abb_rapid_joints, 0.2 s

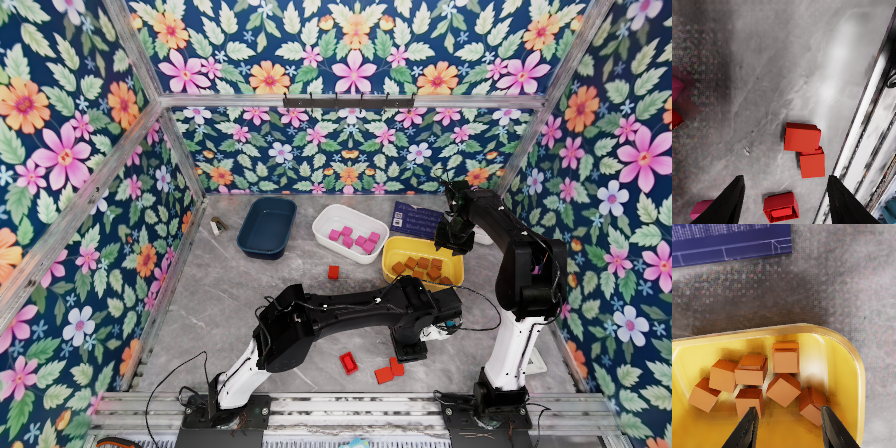R joints 4 112 94 -63 0 24, 410 -283 104, 14 0 -99, -34 -94 -5, 45. L joints -72 124 109 -70 1 7, 125 -116 95, 0 -7 -100, -99 -15 1, 63. Camera -152 50 875, 65 0 -76, 0 -100 0
T_ROB_R: MoveAbsJ [4.1,112.4,94.5,-62.6,0.0,23.6], vmax, fine, tool0;
T_ROB_R: g_MoveTo 45.3;
T_ROB_L: MoveAbsJ [-72.3,124.0,109.0,-70.3,0.9,7.4], vmax, fine, tool0;
T_ROB_L: g_MoveTo 63.2;

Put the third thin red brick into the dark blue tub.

T_ROB_L: MoveAbsJ [-74.6,125.1,109.4,-73.0,0.0,9.3], vmax, fine, tool0;
